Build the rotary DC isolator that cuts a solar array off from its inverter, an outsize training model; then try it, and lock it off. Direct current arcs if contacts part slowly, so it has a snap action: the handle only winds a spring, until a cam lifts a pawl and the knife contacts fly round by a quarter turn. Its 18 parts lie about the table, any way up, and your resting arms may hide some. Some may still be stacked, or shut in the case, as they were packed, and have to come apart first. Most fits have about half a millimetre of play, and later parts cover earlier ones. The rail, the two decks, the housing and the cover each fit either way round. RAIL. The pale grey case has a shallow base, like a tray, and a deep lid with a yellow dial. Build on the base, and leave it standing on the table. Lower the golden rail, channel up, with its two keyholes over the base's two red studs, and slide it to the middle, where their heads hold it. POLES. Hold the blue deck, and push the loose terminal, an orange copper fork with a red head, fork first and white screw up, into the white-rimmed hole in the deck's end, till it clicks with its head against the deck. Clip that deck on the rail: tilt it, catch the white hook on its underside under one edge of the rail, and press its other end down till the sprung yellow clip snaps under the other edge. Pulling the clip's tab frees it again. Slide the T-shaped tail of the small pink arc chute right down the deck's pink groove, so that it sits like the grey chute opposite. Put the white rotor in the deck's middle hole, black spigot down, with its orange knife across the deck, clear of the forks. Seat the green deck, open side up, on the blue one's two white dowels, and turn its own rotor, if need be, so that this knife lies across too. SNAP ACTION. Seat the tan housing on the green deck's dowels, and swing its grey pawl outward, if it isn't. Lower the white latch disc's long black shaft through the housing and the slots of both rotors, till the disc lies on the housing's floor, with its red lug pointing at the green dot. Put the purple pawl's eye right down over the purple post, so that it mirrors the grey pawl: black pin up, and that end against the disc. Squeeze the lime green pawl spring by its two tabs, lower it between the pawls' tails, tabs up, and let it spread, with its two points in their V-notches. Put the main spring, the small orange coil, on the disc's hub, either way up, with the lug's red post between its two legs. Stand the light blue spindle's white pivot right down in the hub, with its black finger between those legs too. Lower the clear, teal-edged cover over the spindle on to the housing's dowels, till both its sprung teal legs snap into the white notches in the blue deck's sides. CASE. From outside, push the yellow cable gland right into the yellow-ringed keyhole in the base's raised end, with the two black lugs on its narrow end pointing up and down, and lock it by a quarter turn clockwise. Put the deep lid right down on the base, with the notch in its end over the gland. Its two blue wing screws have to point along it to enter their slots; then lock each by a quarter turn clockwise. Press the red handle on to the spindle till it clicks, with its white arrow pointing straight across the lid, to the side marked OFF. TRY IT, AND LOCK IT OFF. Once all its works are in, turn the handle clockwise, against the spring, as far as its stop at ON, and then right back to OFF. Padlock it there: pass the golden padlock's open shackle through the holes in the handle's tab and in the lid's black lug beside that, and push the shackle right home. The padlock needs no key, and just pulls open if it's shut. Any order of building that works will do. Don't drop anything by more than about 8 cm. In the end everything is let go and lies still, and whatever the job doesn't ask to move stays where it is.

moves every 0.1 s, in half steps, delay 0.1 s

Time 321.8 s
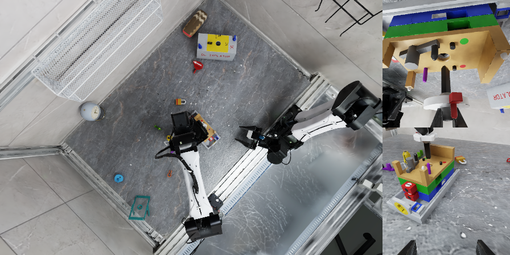C585 R556715262411532533535500594060 L514699269541586529441500581011

L501516501
L501518499
L501518499
L501514499
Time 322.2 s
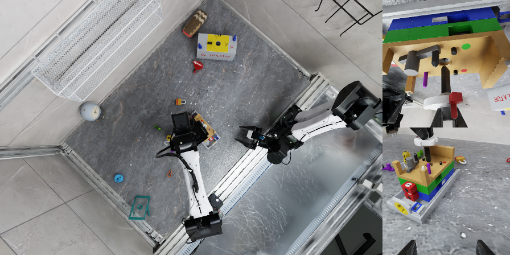C585 R556715262411532533535500594060 L514701269541587529441501581011

L500506503
hold
hold
hold
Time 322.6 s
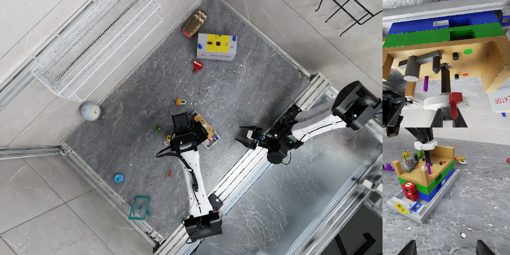C585 R556715262411532533535500594060 L514702268541587529441500581011

hold
L501504501
L501508501501498499490
L501512501
L500514500
L500510503
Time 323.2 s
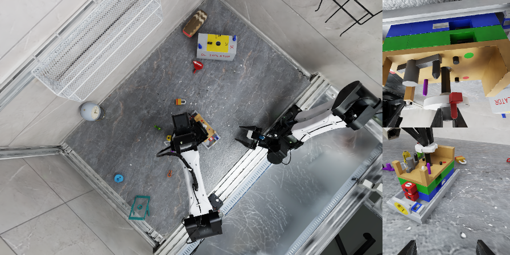C585 R556715262411532533535500594060 L514704268541586529441500581011

L498510504
L499514501
L499516499
L499512499
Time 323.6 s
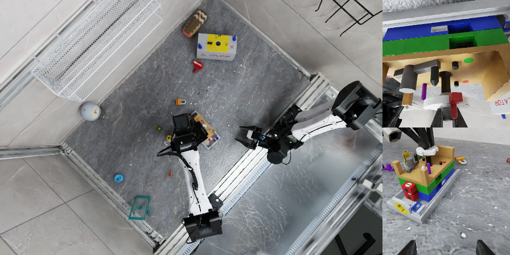C585 R556715262411532533535500594060 L514705269541586530441500581011

L499508501
hold
hold
hold
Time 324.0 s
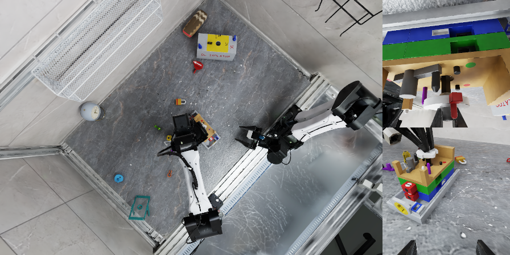C585 R556715262411532533535500594060 L514706269541586530441500581011

hold
L499504499499506499490
L499504496499514499490
L502506496499520499490
L503506497497524497490
L503504497497524497490
L504500496497526497490
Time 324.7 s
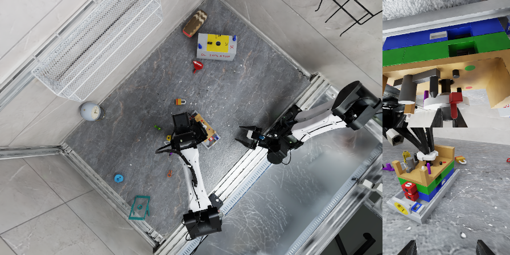C585 R556715262411532533535500594060 L514708268542587527447499585011

L503498494499526496490
L503498494499526496490
L503500494499526496490
L503500494499526496490
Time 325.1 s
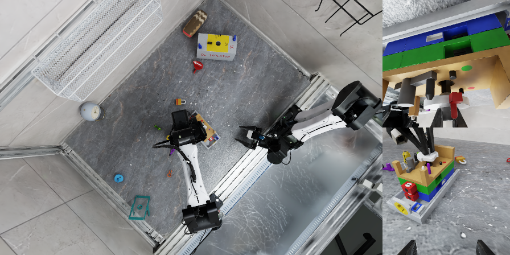C585 R556715262411532533535500594060 L514708268544587522457499590011

L503502494497526494490
L503502494497526494490
L503502494497526494490
L503500494499526496490
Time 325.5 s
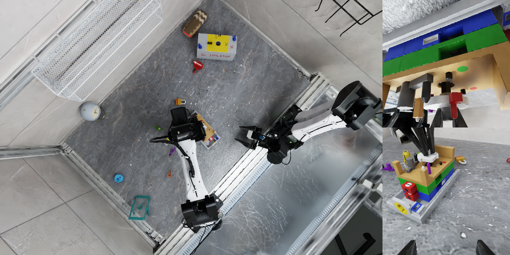C585 R556715262411532533535500594060 L514708268546587516467500594011

L502500496500526494490
L503500497500524494490
L503500497500518494490
L501500499500512494490
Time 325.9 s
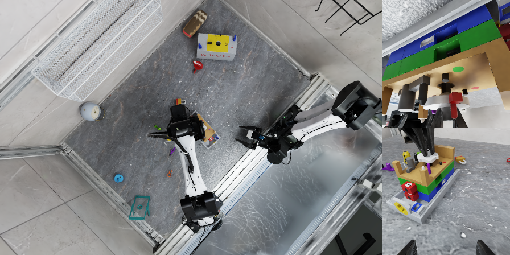C585 R556715262411532533535500594060 L515708268547587511477499597011

L501500499500508494490
L503500500497504494490
L503500500497504494490
hold
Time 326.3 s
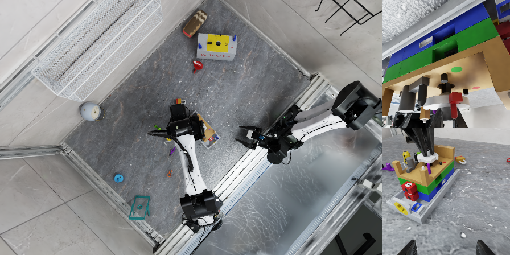C585 R556715262411532533535500594060 L515709268548587510481499598011

hold
hold
hold
hold
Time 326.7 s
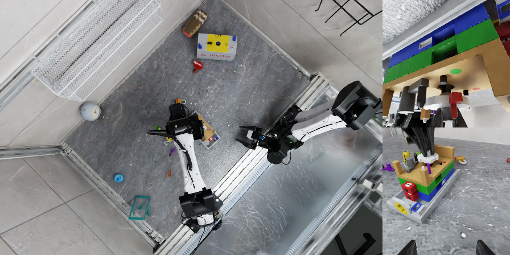C585 R556715262411532533535500594060 L514709268549587509482500598011

L501502501
L500504503
L500508503
L501512501
L500516500
L500518500
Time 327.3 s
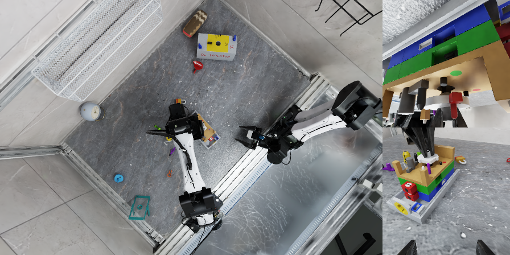C585 R556715262411532533535500594060 L514709268550586509482500598011

L501522499
L501526499
L501524499
L501518499
L501516499
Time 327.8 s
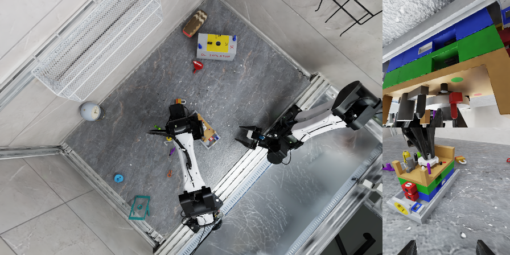C585 R556715262411532533535500594060 L514710268550586509482500598011

L501514499
L501514499
L501514499
L501512499
L499508499
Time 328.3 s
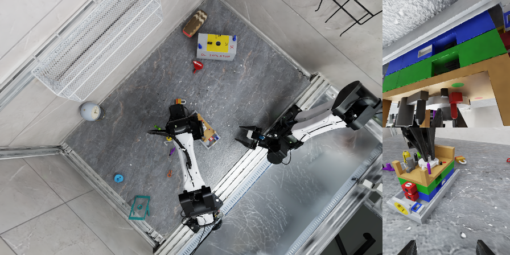C585 R556715262411532533535500594060 L514712268550586509482500598011

L499504499
hold
hold
L499502499499498501514
L499502499500498500508
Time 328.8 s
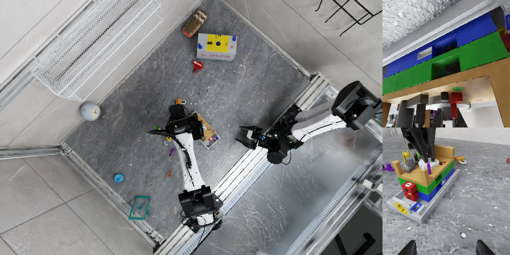C585 R556715262411532533535500594060 L514712268550586509482500598012

L499502499499498501506
L499500496
L497498494
L497498494
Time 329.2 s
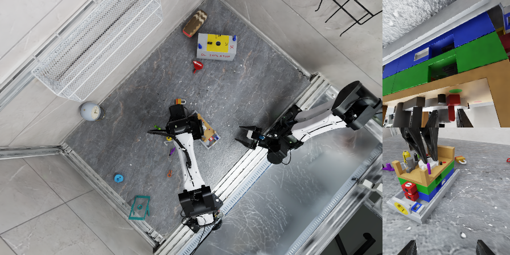C585 R556715262411532533535500594060 L515712269551586510481499598019

L496498496
L495486489496500501500
L492474480492500500500
L483454483496504504500
L472436491501506507500
L457438486508514514500
L448448472509520521500
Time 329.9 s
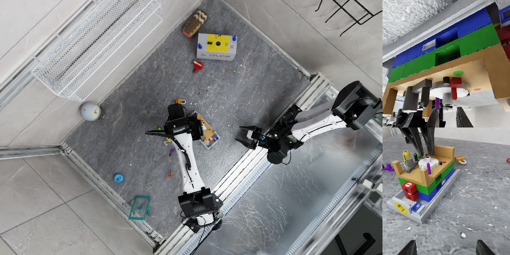C585 R556715262411532533535500594060 L513707268549587509482500598019

L435454452513534531500
L422444441519544540500
L412440442526552547500
L407450442526556550500
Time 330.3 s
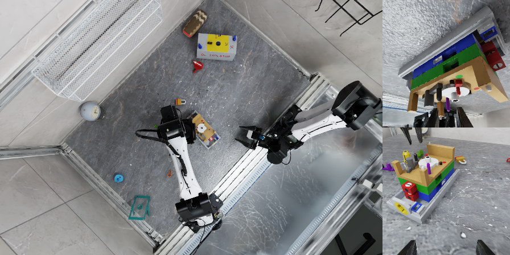C585 R556715262411532533535500594060 L503704263539592507496494600019

L407486439521558552511
L405518441516560551511
L407548439509558550506
L407560445507558548500
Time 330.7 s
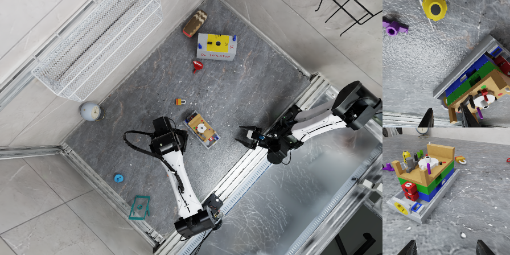C585 R556715262411532533535500594060 L491704251522598505522491597029

L419558455506552541500
L427548464506546536500
L442528483508536529500
L454512489509528524500
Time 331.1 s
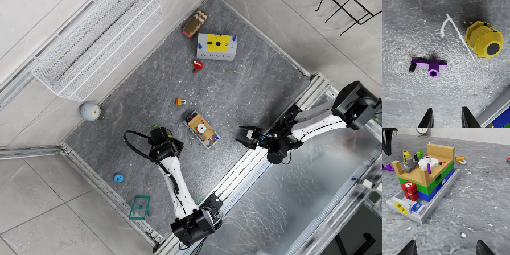C585 R556715262411532533535500594060 L483717241510599497543498590029

L466494502509520519500
L473484506509512516500
L477478511510508513500
L481478509510506510500
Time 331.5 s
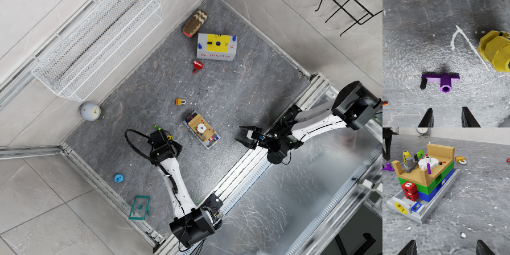C585 R556715262411532533535500594060 L480720239505600497551500586029

L483478508510504510500
L484478507508504509500
L487480507507502507500
L491488503504502504500
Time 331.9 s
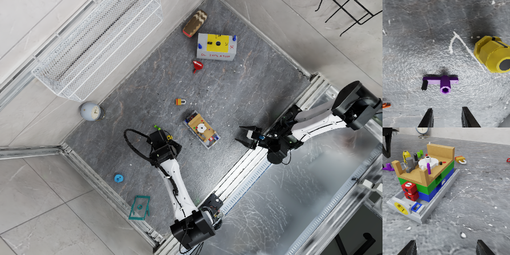C585 R556715262411532533535500594060 L479719240502600499552499585029

L496496501
hold
hold
hold
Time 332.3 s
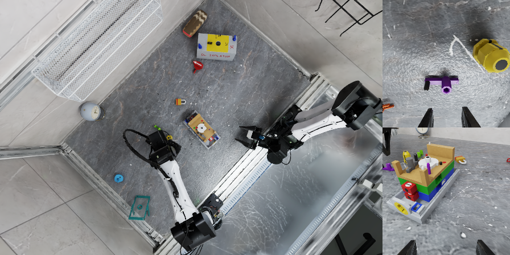C585 R556715262411532533535500594060 L478718240500600501553499585029

hold
L500508503501502501495
L498518504501504501495
L500526503
L501528501
L501528501500504500500
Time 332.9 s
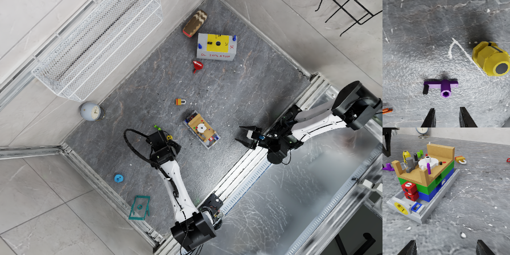C585 R556715262411532533535500594060 L477719240500600502554499584025

L501522501
L501524499
L503526497497504497500
L504530496496504496500
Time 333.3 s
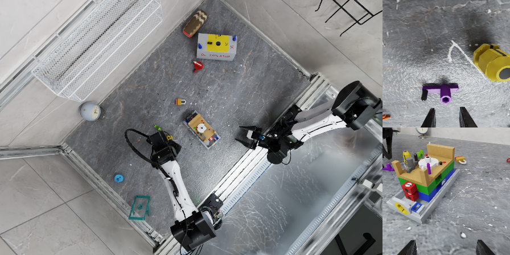C585 R556715262411532533535500594060 L477721241499600503555498584025

L504526496496504496500
L504524496496502496500
L504522496494502497500
L504522496494500497500
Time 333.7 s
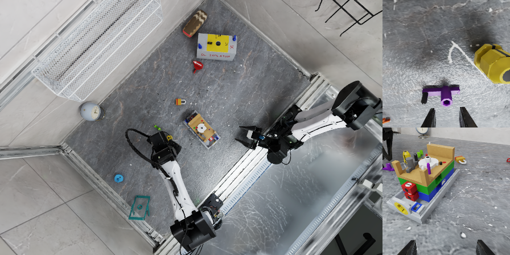C585 R556715262411532533535500594060 L477722240499600503556498583025

L504520496494500497500
L504522496494500497500
L504520496494500497500
L504518496496500496500
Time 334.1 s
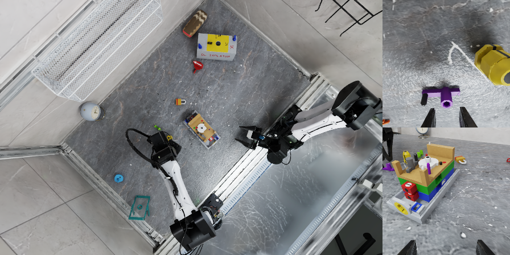C585 R556715262411532533535500594060 L477723240499600503556498583025

L504510499
hold
hold
hold
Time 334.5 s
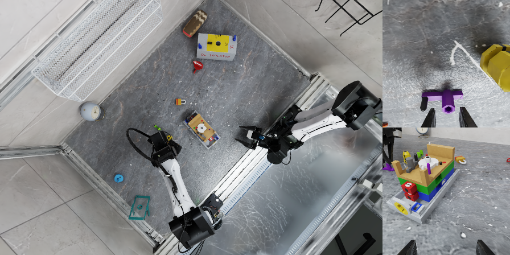C585 R556715262411532533535500594060 L478725240500600501556499583025

L501504501
L500510503
L499510501
L500514500
L500516500
L500512500
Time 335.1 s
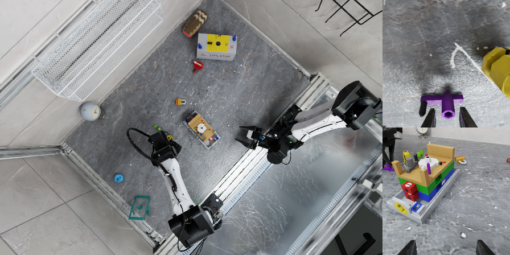C585 R556715262411532533535500594060 L478726240500600501556499583025

L501514501
L501514501
L501512501
L501508501
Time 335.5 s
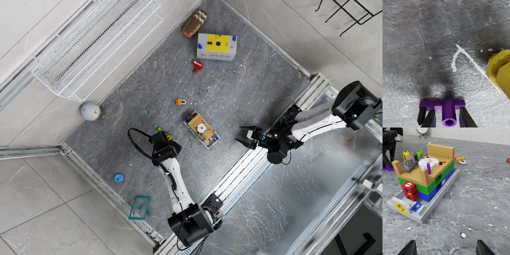C585 R556715262411532533535500594060 L478728240500600501556499583025

hold
hold
hold
L503500500500500500495
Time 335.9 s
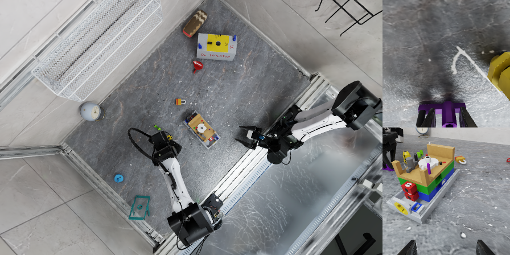C585 R556715262411532533535500594060 L478729240500600501556499583025

L503500500500500500495
L501500499500500500490
L500500500500500500490
L500498500500500500492
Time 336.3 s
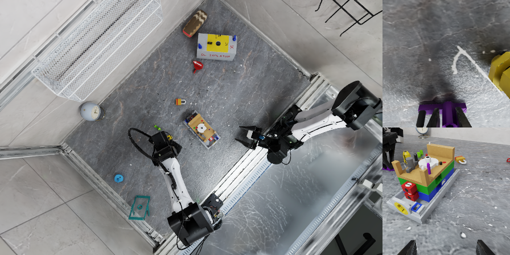C585 R556715262411532533535500594060 L478729240500600501556499583015

L500498500500500500494
L500498500500500500495
L500498500500500500495
L500498500500500500505
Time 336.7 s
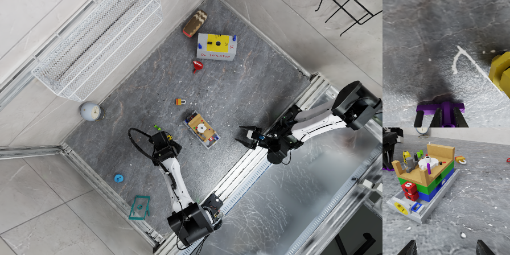C585 R556715262411532533535500594060 L478729240500600501556499583012

hold
hold
hold
L506478494496504498500
L512456489494508497500
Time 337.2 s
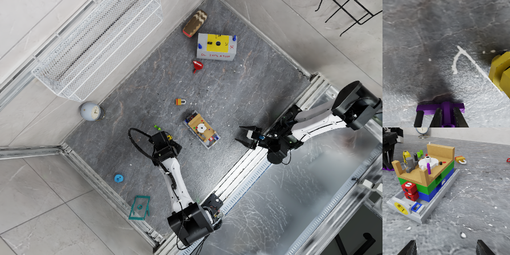C585 R556715262411532533535500594060 L478729240500600501556499583013

L523436492493520496500
L528422501494532497500
L549400514497556497500
L564384522500574497500
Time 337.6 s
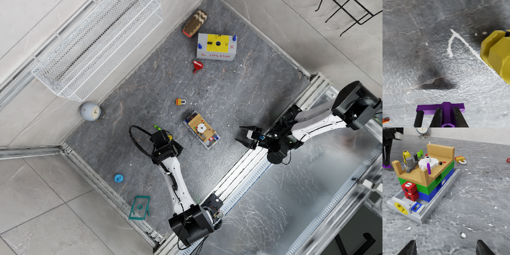C585 R556715262411532533535500594060 L480724239503600496563501577012

L577368532503592497500
L582362538506604497500
L588374543506612497500
L592392545504616499500
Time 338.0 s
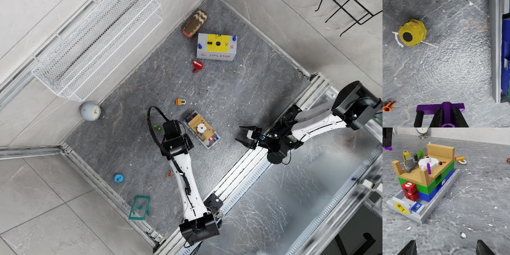C585 R556715262411532533535500594060 L492706248501600499591499542012

L594430544503618500500
L591464543499618501500
L588502541494614500500
L587518542494612500500
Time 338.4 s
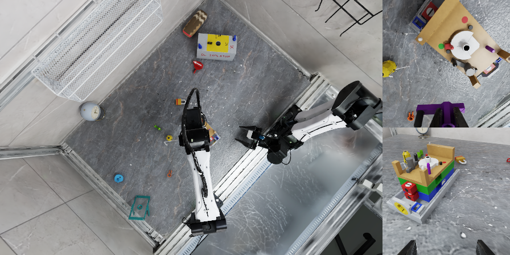C585 R556715262411532533535500594060 L507694258501600503599499485012

L577522540499600501500
L570518541503590500500
L551516537506570500500
L539516538507552499500
